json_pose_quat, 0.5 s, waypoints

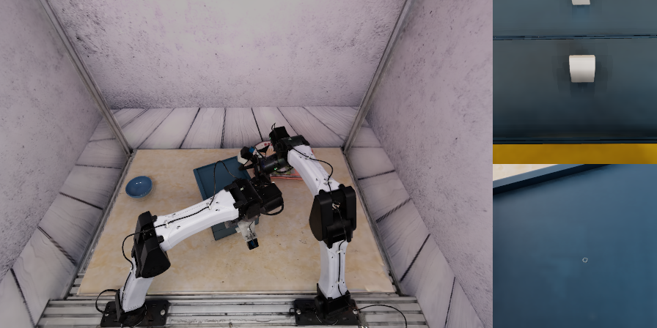R 378 -43 242, -10 86 -51, 99 10 -3, 86. L 269 -23 190, 47 19 -86, -39 92 0, 63. Camera -126 -58 892, 66 0 -75, 0 -100 -1
{"right": {"position": [0.378, -0.043, 0.242], "rotation": [0.378, -0.587, -0.639, -0.323], "gripper": 0.086}, "left": {"position": [0.269, -0.023, 0.190], "rotation": [0.257, -0.191, 0.946, 0.051], "gripper": 0.063}}

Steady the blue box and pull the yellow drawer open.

{"right": {"position": [0.376, -0.042, 0.244], "rotation": [0.375, -0.587, -0.642, -0.322]}, "left": {"position": [0.271, -0.021, 0.186], "rotation": [0.251, -0.189, 0.948, 0.049], "gripper": 0.064}}
